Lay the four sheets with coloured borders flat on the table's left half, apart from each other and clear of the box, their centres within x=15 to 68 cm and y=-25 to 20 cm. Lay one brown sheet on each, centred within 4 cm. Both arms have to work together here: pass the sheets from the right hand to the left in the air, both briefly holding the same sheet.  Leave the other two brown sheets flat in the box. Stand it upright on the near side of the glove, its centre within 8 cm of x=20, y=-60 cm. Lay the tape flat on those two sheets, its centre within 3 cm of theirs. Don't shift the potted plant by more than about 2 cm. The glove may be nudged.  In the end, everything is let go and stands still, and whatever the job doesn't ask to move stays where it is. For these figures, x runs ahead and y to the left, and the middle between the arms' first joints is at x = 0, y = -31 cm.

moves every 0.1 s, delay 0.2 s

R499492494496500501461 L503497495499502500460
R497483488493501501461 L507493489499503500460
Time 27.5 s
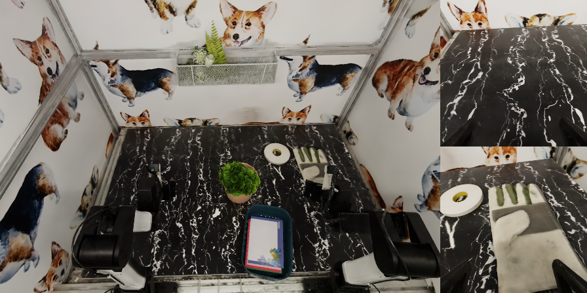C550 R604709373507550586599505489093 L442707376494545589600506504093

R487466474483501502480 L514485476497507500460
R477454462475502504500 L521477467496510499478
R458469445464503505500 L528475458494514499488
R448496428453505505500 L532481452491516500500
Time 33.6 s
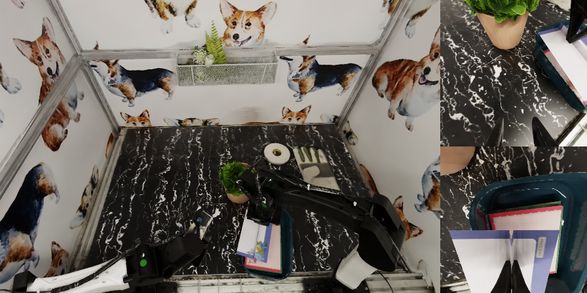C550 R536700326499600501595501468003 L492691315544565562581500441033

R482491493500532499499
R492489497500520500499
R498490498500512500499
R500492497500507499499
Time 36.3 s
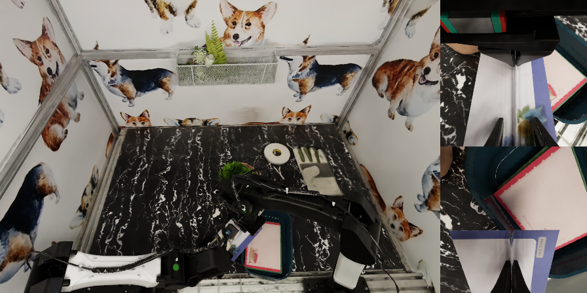C550 R525699321501600500572499430003 L511697308551566555572502431033

R498501498 L496513500499501502472
R498501499 L494513499499501503476
R498501500 L494514499498501503492
R497501501 L494514499498501503500
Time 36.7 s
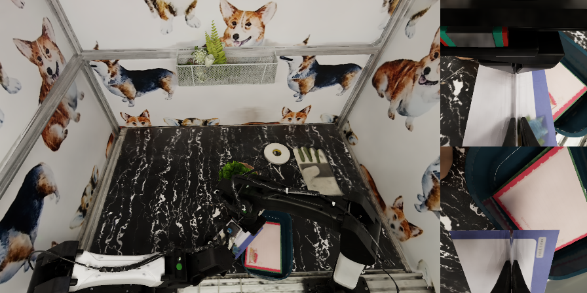C550 R526699321502600500572498431003 L513697310553563556573500431005

R496501502 L494513499498501503500
R496500501 L494511498498501504500
R497499501 L494510498498500504498
R497499500 L494510498498500504498
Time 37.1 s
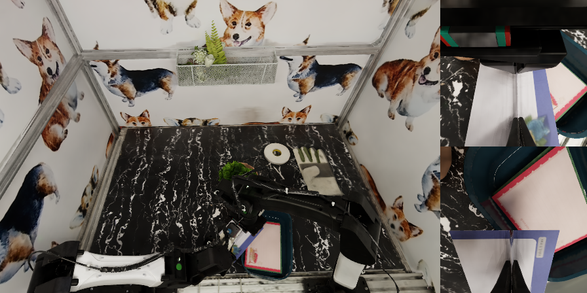C550 R526699321502600500572498431003 L513698310554563556572500431002

R497499500500501501540 L494510498498500504498
R497499500500501501540 L494510498498500504498
R502489503500500500537 L497504499
R508478506501500498513 L507488502502499496498
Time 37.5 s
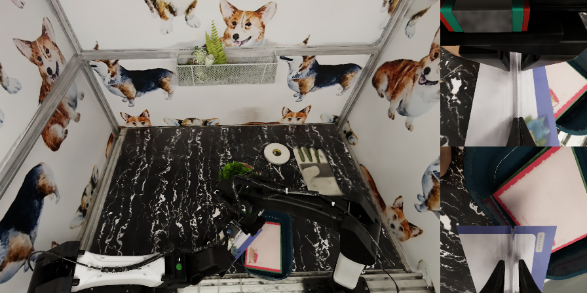C550 R525699321500600499572499431029 L511701309552566554571502430002

R525476507501491497507 L498487506502497495498
R543479505501481495500 L489487509502494495498
R562497503501464494500 L466488518502489496498
R571514499501450492500 L447492524502484497498
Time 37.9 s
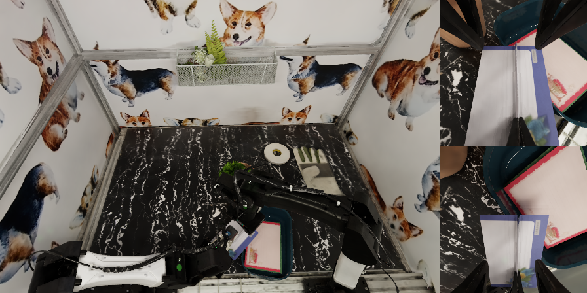C550 R524693323495600500573504432054 L509703309549568554572503431002

R559524497500450492500 L430497531502480499498
R540523500500455494500 L424500532501479501498
R520515503501468496500 L431504543501479502498
R511509502501479497500 L443508552500482504498
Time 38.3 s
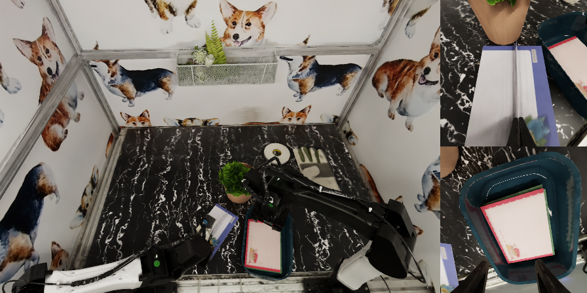C550 R543695323498600499592502462054 L492700318541565564585498447002

R508505501501488497500 L467512564500487504498
R508504499501492497500 L489507575502493501498
R509504498500495496500 L506499586507495498498
R510505498500496496500 L512483599514494495498
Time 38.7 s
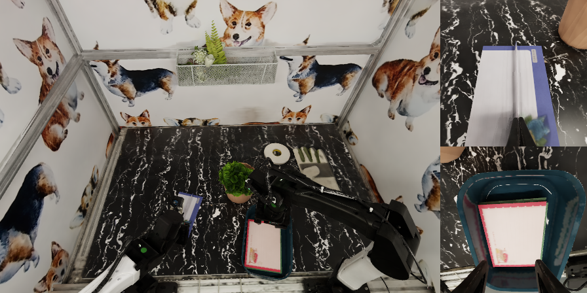C550 R544697325497600499598503481054 L468707334515572568597501477002

R509504499500498496500 L512471610520491494498
R507503499500499496500 L508469613522489494498
R505501501 L503475606519488496498
R505500501 L498481596515487498498
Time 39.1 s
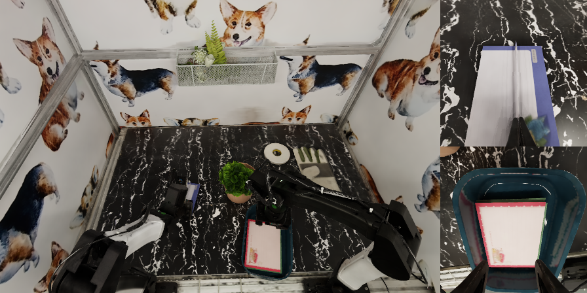C550 R545698324498600499599501485054 L468714358507577564599502487002

R503500501 L497482576513488499498
L496483558512489499498
L496485535510493500498
L496486522508495500498
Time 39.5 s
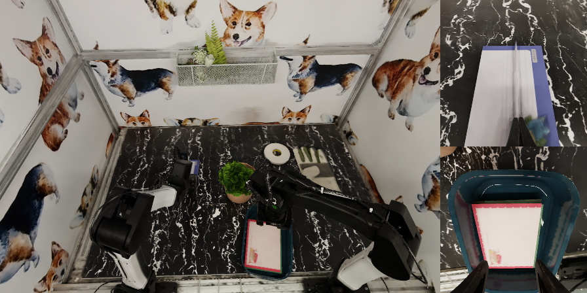C550 R546698324501600499599499485054 L468714384501572570600501498002

L497486515507496500498
L498485514508497500498
L499486514507498501498
L499486514507498501498
